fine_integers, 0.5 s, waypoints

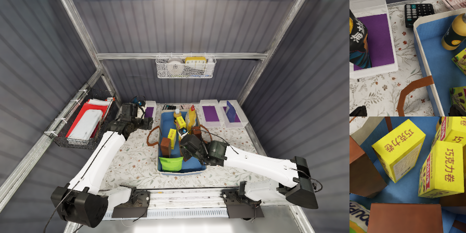R 230 2 193, 58 32 -75, 52 -85 4, 41. L 368 232 252, 69 -17 -71, -23 -97 1, 77. Camera -50 61 797, 63 -1 -77, -2 -100 -1
22976,181,19316,-26930,-7739,-10249,4127,36764,23238,25207,28010,-3170,11575,7692

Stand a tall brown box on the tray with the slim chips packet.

22994,-6706,33242,-27964,-6707,-8470,3391,26292,17296,24107,28146,-2974,11579,7644
